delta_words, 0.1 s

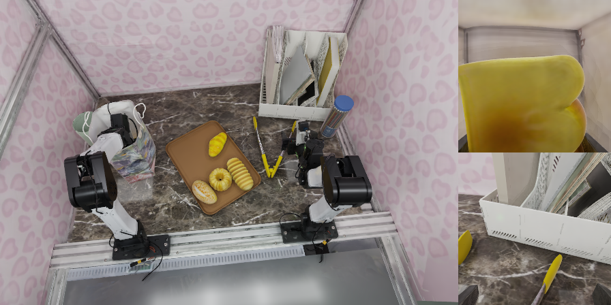R 252 874 575, -13 24 96, 99 -5 15, 93. L -411 939 519, -11 95 29, 94 1 33, 86. Camera 979, -1 88 48, 100 2 0

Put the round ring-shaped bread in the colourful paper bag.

R right 0 L right 9 up 58 near 18 tipaway 0 open 1
